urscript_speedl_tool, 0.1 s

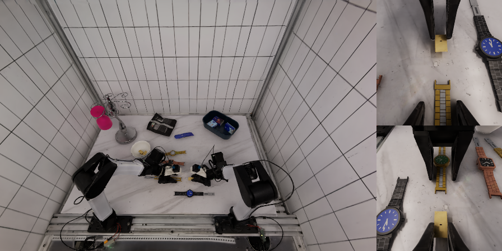R 21 864 361, -85 53 3, 4 2 100, 16. L -83 878 368, 72 69 -5, -7 1 -100, 40. Camera 891, -1 75 66, 100 1 0

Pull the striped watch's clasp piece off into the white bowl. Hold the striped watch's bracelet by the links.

speedl(in_tool([0.092, 0.001, -0.063, 0.00, 0.00, 0.00]), a=5) # right
rq_move(255) # right
speedl(in_tool([0.087, -0.001, -0.088, 0.03, 0.01, 0.05]), a=5) # left
rq_move(140) # left
